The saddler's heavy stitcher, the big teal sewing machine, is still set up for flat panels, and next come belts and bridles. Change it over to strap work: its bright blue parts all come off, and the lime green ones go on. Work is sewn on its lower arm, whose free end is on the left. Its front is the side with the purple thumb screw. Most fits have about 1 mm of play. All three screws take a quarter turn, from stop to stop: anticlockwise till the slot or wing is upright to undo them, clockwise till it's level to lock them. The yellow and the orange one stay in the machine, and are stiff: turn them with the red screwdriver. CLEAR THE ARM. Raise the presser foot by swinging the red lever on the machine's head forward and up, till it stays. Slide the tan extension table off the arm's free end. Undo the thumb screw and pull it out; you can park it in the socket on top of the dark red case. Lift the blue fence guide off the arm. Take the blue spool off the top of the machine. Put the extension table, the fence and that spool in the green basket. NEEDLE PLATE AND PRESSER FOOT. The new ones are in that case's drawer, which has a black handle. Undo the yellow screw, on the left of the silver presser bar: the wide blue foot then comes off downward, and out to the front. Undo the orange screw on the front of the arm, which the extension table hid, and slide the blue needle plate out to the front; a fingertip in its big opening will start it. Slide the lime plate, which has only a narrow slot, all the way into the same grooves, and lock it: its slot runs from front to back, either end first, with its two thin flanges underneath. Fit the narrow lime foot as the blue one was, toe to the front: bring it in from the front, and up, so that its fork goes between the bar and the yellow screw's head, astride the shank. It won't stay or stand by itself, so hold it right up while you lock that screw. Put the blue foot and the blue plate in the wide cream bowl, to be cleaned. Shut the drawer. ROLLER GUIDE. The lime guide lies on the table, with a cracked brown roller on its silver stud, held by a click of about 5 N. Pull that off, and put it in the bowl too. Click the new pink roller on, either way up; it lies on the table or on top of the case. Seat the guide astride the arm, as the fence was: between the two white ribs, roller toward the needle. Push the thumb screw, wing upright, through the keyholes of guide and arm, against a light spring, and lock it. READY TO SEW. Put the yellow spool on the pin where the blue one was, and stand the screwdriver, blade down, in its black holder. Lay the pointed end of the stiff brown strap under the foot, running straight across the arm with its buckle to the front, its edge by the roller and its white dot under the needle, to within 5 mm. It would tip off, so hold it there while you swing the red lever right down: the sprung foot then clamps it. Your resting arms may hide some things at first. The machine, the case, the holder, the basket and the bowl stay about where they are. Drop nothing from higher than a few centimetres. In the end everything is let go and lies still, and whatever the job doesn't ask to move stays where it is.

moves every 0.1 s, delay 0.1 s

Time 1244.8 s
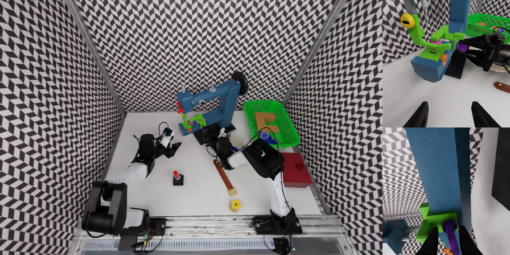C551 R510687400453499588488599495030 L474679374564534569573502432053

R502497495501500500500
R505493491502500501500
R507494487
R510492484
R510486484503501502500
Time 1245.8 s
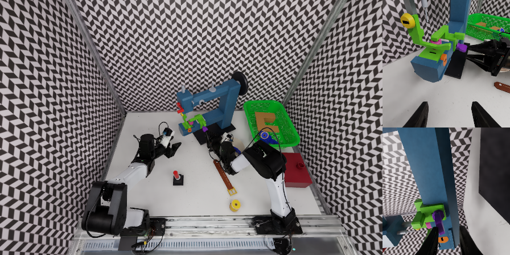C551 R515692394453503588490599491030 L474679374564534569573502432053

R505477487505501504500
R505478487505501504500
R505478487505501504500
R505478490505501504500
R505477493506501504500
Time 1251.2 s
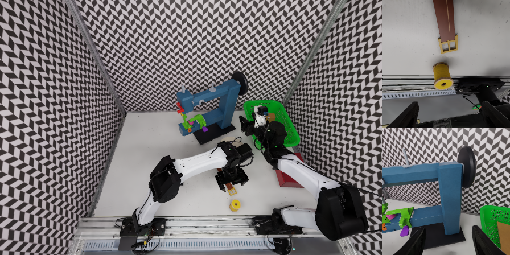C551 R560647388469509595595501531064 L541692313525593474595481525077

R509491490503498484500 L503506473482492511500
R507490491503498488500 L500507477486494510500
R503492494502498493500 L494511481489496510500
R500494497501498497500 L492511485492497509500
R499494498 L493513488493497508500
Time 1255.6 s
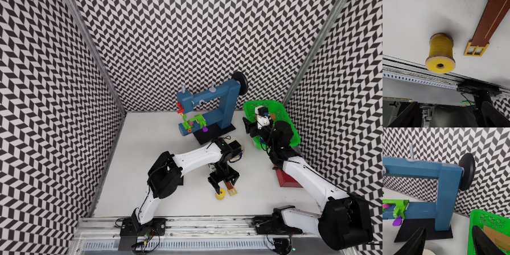C551 R563644385468511594593485533064 L531694315523588459588498547077

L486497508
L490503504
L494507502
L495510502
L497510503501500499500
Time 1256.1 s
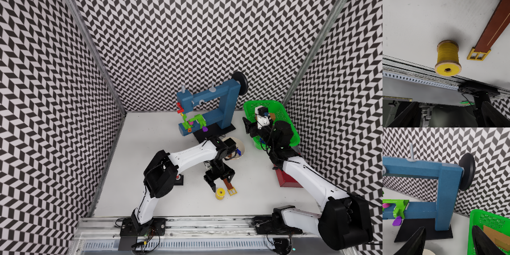C551 R563644385468511594593485533064 L527695316523588459588500548077

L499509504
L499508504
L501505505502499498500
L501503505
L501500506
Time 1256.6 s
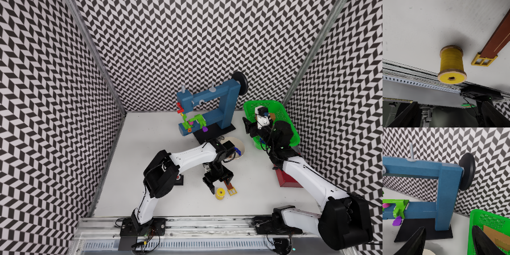C551 R563644385468511594593485533064 L527698315522588459588501548077

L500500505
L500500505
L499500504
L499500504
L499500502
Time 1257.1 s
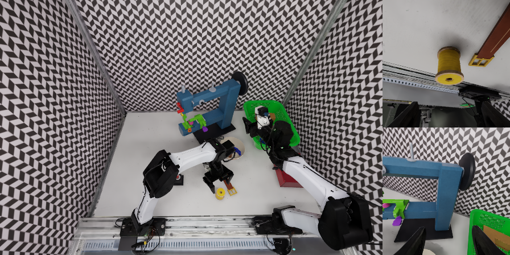C551 R563644385468511594593485533064 L527698316524588460587499549077

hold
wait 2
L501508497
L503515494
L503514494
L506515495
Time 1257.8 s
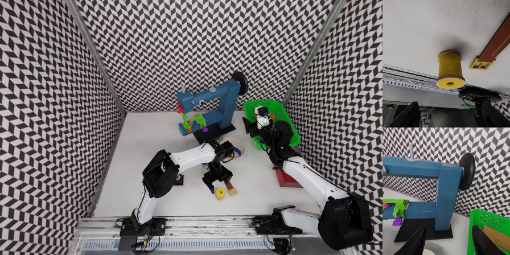C551 R563644385468511594593485533064 L526701316523588460587499549077

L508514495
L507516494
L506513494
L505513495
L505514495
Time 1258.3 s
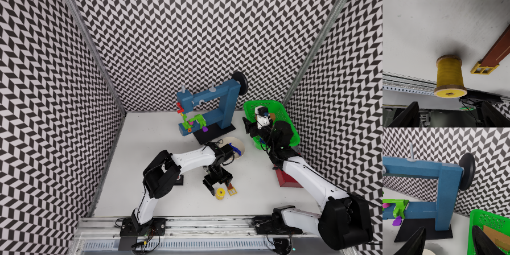C551 R563644385468511594593485533064 L528704315525588461587497549077

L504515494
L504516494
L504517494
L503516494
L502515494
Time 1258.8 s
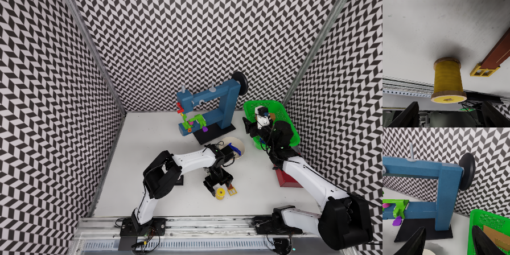C551 R563644385468511594593485533064 L528706315526588461587496549077

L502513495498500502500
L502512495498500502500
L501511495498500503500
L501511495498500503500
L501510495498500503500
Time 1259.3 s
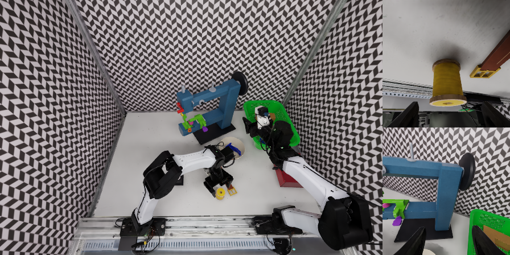C551 R563644385468511594593485533064 L529707314526588461587496549077

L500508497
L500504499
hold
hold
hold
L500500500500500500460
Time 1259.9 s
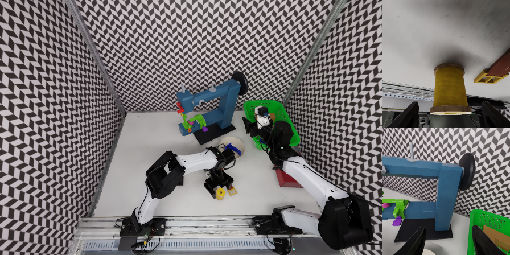C551 R563644385468511594593485533064 L529710313524588460587498549077

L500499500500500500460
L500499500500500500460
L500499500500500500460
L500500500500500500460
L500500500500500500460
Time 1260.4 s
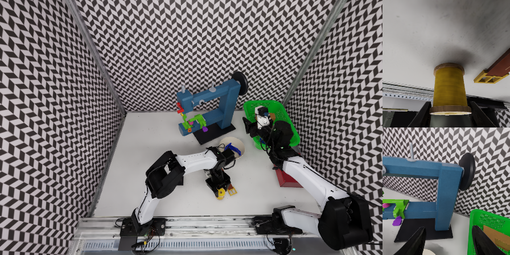C551 R563644385468511594593485533064 L529710313524588460587498549045

L502491501500500499490
L503482502501500498490
L503470502
L502460501501500497490
L499453500
L497448498
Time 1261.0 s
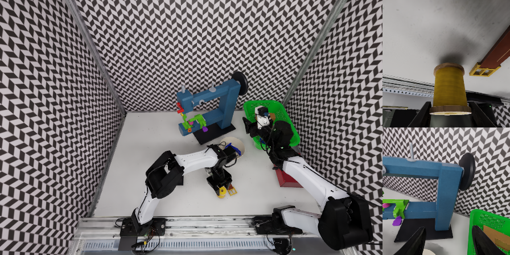C551 R563644385468511594593485533064 L530704314525589461587498549045

L496456497
L496468497
L495480496
L496485497
L499485498
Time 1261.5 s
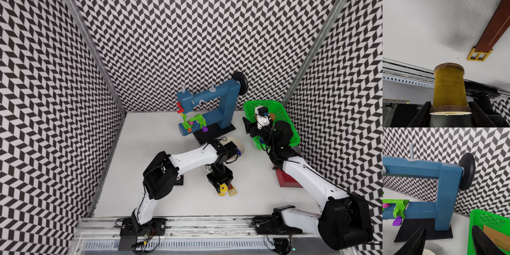C551 R563644385468511594593485533064 L529697314524589460587498549045

L500485499501500497490
L501486500501500497490
L501488500501500497490
L501493500
hold
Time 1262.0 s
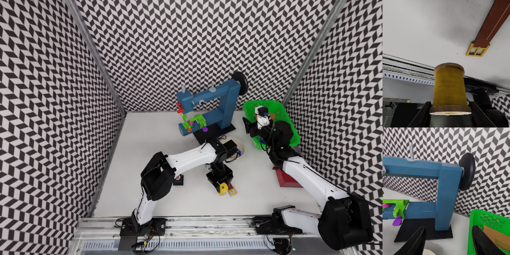C551 R563644385468511594593485533064 L529692314527588462587495549045

hold
L501502500
L500502500
L500502500
L500502500
L500502500
L500502500
L500502500
L500502500
L500502500
L500502500
L500502500
L500502500
L500502500
L500502500
R496502495501499499500 L499494513504497496490
R492505491502497498500 L497486526507495492490
R491505490502497498500 L496483528508494491490
R486504482505495496500 L494475535511493488490
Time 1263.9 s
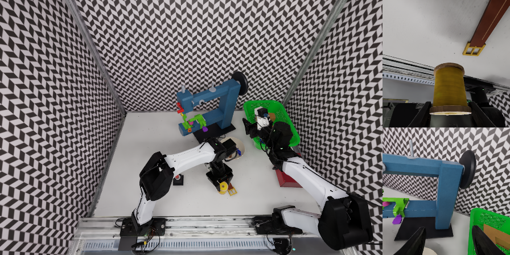C551 R562648384468513594593485534064 L529691318531588464585491552045

R481501475509493495500 L494470537513494486490
R483498476510493495500 L495475530512496488490
R480499475511492494500 L494476531513496489490
R477499472513491493500 L493477530513496489490
R474502469513490493500 L492477530513496490490
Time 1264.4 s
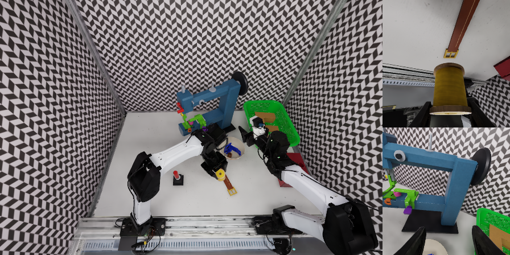C551 R556652376461510592589478540064 L527683327544586476578476557045

R473502467514490492500 L490473533515495489490
R472499468515490492500 L489470534517495489490
R475498470514491492500 L489472531516496490490
R476499470514491492506 L488471532517495490490
R478500469514491492506 L487471532517495490490
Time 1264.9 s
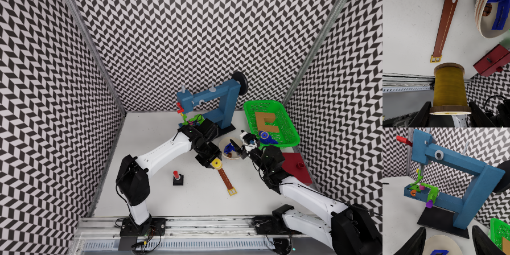C551 R544658363447504585578464551066 L522674338556582492569458559045

R478502469513492492500 L487472530517495491490
R476503469513491492500 L485468531518495490490
R476502472514492493500 L485468530519495491490
R478503475513493494500 L485469529518495491490
R486500484510496496500 L490476522515496494490
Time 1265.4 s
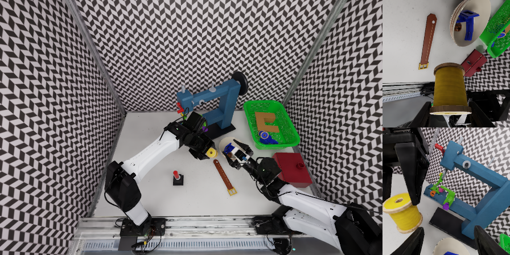C551 R534662351436500577567452556069 L516666346563577506561445557045

R487498491509497496500 L496484516511498496490
R487496496509498497500 L499490511509500497490
R484499496508497497500 L500493509508500498490
R485498496507497497500 L499493509507500498490
R488494496507498498500 L499492509507500498490
